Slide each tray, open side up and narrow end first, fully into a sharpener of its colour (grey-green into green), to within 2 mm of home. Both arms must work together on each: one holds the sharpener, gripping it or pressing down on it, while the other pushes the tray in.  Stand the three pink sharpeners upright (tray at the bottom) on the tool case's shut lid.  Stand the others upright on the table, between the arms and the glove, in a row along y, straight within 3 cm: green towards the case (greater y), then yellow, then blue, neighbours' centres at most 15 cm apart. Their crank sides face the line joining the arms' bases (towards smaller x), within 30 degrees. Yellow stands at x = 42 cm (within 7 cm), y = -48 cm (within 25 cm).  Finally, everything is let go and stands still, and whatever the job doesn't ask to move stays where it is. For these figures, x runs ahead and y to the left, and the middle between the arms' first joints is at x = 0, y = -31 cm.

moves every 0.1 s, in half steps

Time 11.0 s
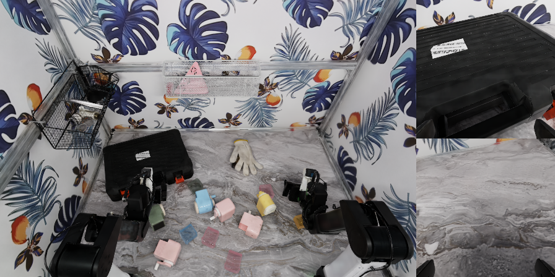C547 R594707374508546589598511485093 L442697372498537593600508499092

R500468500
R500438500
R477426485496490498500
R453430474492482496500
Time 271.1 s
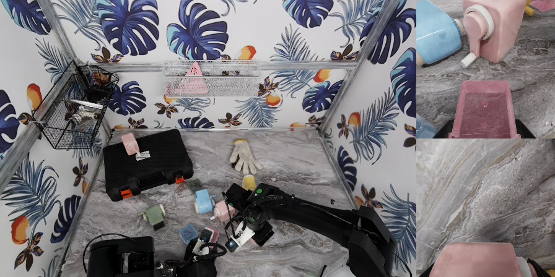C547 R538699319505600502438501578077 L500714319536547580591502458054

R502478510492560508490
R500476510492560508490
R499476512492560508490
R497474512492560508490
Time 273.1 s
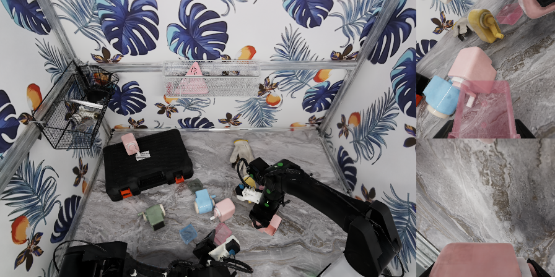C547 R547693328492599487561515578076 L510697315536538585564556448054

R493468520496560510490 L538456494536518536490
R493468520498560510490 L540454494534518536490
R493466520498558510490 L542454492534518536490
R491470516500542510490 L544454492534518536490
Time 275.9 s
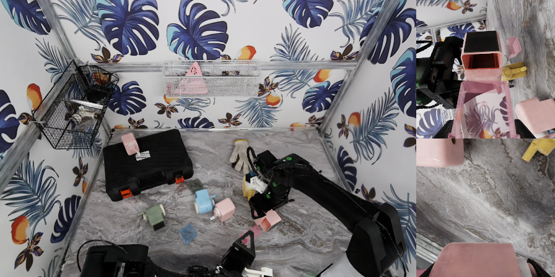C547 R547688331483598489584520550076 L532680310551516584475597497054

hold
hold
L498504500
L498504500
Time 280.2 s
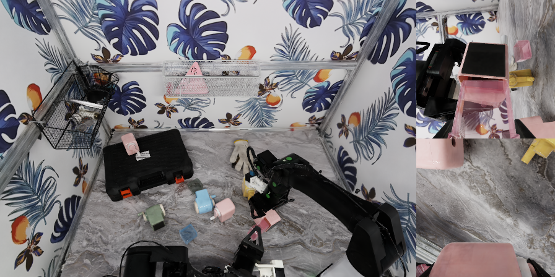C547 R547688332483598489584520550076 L539684314545506589487599500054

L494492506
L496492508
L498492508
L500494508
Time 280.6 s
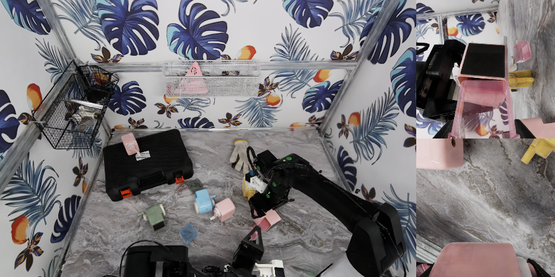C547 R547688332483598489584520550076 L539684314546506589487599500054

L502494508
L502498510
L504500510
L506502510
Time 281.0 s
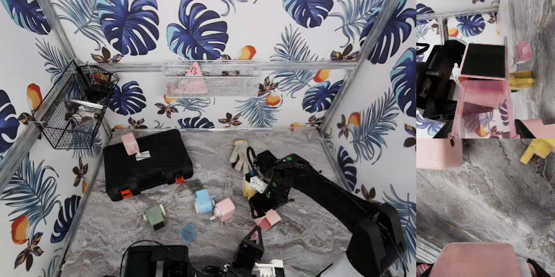C547 R547688332484598490584519551076 L539684315546506589487599500054

L506504510
L510504510
R498500496 L512502511
R498498496 L508502508
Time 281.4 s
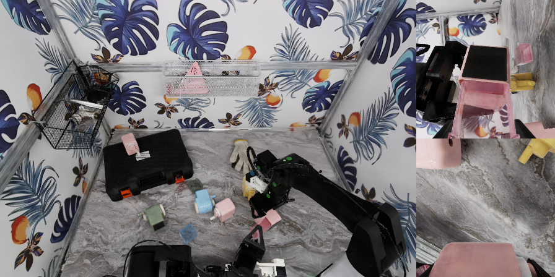C547 R547688332484598490584519551076 L541684315546505589489599500054

R498498496 L504502506
L502504506
L502504506
L502504506
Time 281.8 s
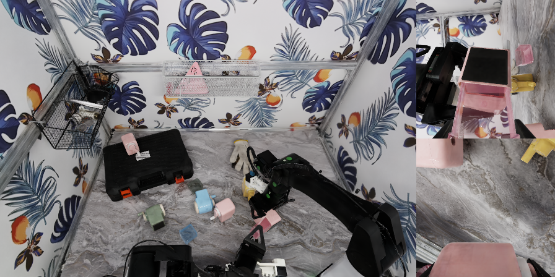C547 R547688332483598489584520551076 L541684315546505589489599500054

L502504506
L500504506
L498504506
L496504506
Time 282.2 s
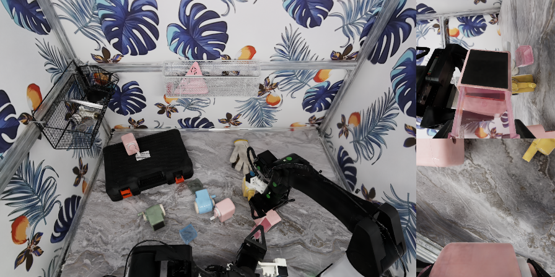C547 R547688331483598488584520550076 L542684315546505589489599500054

L496504504
L496504504
L494504504
L494504504
L500502502498500504490
L504500502496500508490
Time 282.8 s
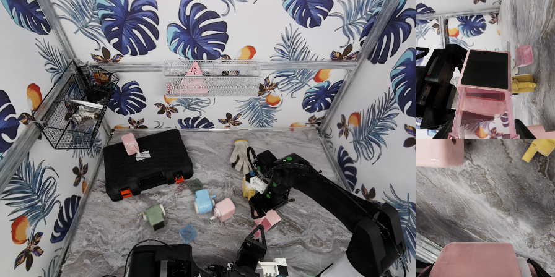C547 R547688332483598489584520551076 L542684316546505589488599500054

L510500504494502510490
L512500505494504510490
R496500498 L512498505494506508490
R494500498 L514500505494508506490
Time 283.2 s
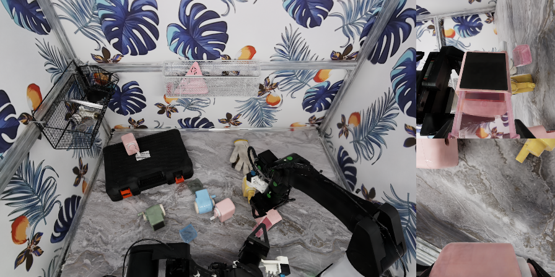C547 R548688332485598490585518550076 L543684317544508589484599499054

R494498496 L516500505494510506490
R492498494 L520500505494510506490
R492498494 L518500503494510504490
R492498492 L516498501494510502490
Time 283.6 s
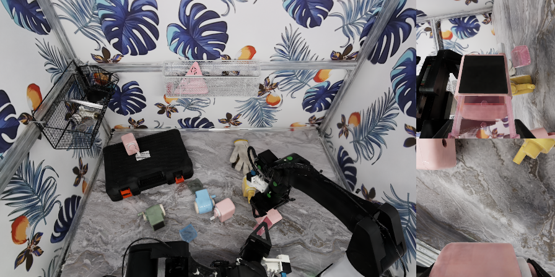C547 R548688333486599491584517551076 L545684318544511589481598497054

R490498492496500504490 L512498499494510500490
R490498492496502504490 L510498498496510500490
R490498492496502504490 L510498498496510500490
R492498492 L510498498496508500490
